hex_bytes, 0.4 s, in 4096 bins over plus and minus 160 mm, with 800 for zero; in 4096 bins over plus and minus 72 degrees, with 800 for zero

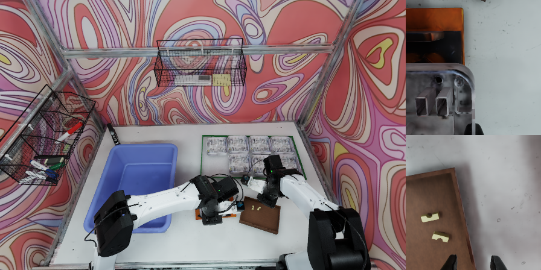R 230 816 374, -5 98 18, 49 -13 86, 27. L 19 789 294, 12 99 9, 7 8 -99, 2. Camera 873, -2 75 66, 100 3 0

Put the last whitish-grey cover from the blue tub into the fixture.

8018087F5800802805B3180081581D7FB7FF804FFF
